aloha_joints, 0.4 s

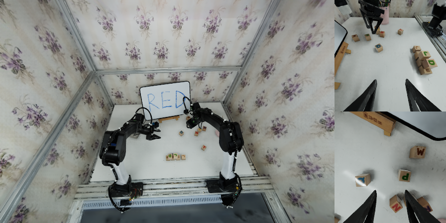R joints 16 116 89 -45 -6 -18, 428 -153 81, 28 20 -94, 59 -81 0, 51. L joints -11 105 66 -35 58 70, 328 97 114, -1 -86 -51, -100 0 2, 52. Camera -141 53 910, 66 -2 -76, -4 -100 0
[-0.199, 1.839, 1.155, -0.608, 1.020, 1.222, 0.56, 0.271, 2.027, 1.554, -0.788, -0.110, -0.318, 0.56]

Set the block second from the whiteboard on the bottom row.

[-0.199, 1.839, 1.155, -0.608, 1.020, 1.222, 0.57, 0.233, 2.078, 1.584, -0.713, -0.095, -0.254, 0.56]
